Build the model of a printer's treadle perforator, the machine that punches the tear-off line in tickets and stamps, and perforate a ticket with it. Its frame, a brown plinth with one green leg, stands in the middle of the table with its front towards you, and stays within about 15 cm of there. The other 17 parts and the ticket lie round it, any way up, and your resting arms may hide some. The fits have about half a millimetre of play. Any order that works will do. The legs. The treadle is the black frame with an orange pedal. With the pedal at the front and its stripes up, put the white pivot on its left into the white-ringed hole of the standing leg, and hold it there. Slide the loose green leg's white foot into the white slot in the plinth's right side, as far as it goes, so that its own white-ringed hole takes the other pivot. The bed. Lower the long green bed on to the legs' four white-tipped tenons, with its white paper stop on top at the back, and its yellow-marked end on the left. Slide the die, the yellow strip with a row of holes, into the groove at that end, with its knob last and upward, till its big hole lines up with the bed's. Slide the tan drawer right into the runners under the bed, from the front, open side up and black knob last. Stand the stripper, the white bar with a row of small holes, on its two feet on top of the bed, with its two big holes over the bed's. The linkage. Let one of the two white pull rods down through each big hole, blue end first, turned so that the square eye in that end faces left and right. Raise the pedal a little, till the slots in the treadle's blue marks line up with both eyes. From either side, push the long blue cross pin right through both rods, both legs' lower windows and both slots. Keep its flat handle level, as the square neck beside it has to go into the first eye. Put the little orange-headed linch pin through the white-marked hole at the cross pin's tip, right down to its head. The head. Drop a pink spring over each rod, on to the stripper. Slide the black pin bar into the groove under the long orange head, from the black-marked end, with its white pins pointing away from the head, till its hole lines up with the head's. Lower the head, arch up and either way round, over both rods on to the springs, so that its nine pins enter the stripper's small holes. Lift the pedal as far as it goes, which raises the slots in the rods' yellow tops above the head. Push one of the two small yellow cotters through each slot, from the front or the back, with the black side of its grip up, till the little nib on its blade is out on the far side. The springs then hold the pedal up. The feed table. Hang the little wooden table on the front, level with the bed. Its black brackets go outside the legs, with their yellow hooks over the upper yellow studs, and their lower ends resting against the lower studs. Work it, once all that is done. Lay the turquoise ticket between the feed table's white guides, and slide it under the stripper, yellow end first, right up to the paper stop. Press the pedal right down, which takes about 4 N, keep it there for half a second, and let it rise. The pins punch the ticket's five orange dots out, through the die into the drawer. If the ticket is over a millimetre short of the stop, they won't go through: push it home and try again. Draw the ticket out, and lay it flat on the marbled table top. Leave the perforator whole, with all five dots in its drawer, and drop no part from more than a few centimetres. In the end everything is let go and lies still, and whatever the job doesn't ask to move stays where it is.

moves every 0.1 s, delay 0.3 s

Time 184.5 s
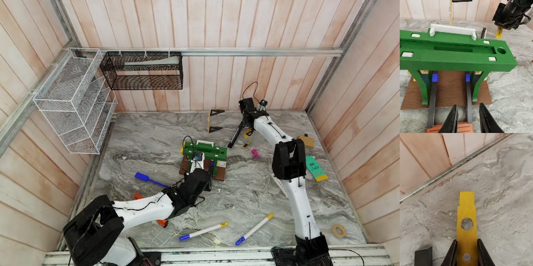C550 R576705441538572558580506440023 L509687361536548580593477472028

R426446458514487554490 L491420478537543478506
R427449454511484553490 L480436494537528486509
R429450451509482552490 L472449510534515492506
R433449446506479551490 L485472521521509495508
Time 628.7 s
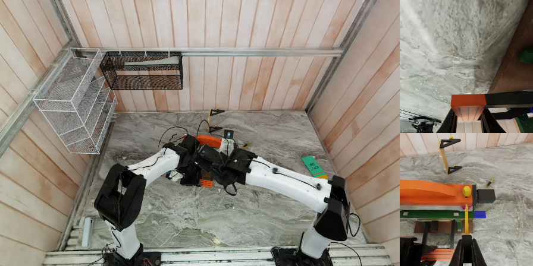C550 R525666361513567573599499484010 L502705354540592497516497599028

L502479503503500496500
L503479504503500496500
L502478504503500496500
L503480503503500496500
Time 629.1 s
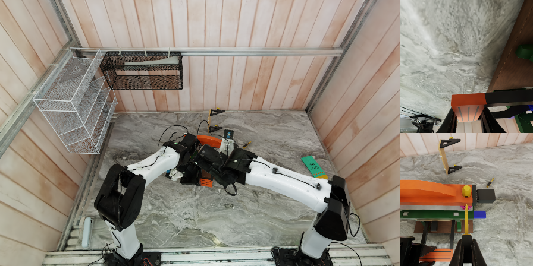C550 R525666361513567573599499484010 L502704354540592496516497599028

L502483502503500496500
L502487502503500496500
L502492501501500497500
L502497500
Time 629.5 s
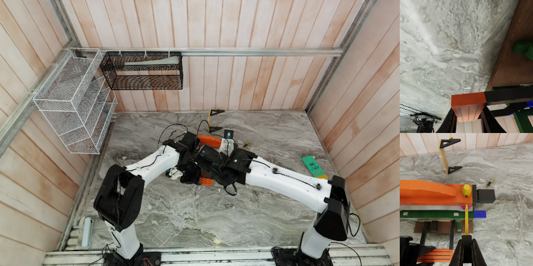C550 R525666361513567573599499484010 L502702355540592497516496599029

hold
hold
L501502500
hold
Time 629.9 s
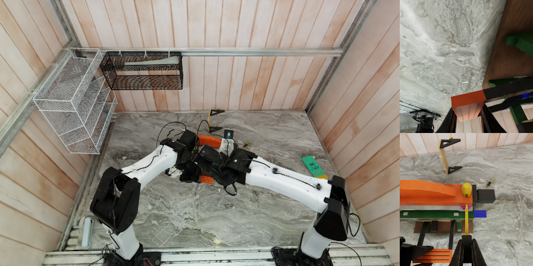C550 R525666361513567573599499484010 L502699355542591499516494599029

L501501500
L501502500
L501502500
L501502500
L501502500
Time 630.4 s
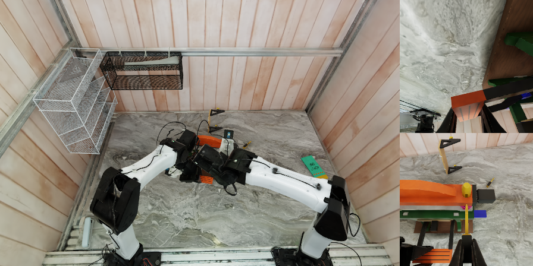C550 R525666362513567573599499483010 L502698355542591499516494599029

L501502500
R500500503 L501502500
R501501506 L501502500
R501501508 L501502500
R501501510 L501502500
R499500508 L501502500
R498500505
R497499503
R497499502
R498499502
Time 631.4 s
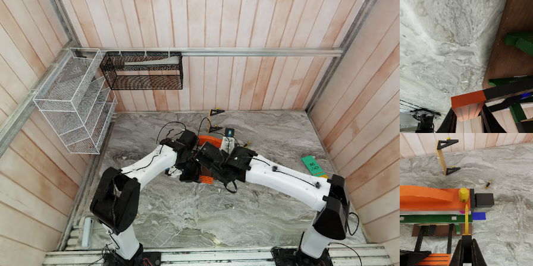C550 R526667364514567573598499482010 L502698355542591499516494599029

R498499502
R498499502
R499499502
hold
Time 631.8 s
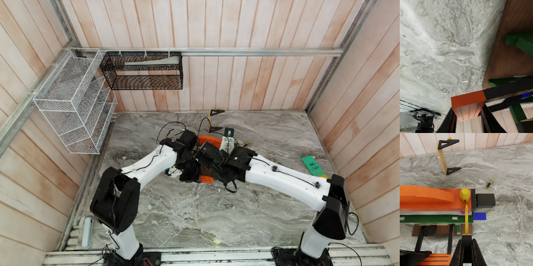C550 R526667364514567573599499483010 L502698355542591499516494599029

hold
hold
hold
R500500501
